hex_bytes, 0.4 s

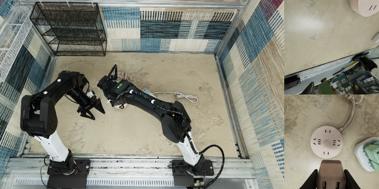R -105 806 419, -6 91 41, 96 -7 28, 39. L -220 821 332, 56 72 -41, 83 -46 33, 60. Camera 938, 1 88 48, 100 -1 0

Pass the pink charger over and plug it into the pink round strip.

8AF7DB84885478E886FFF8037FD801807803810562
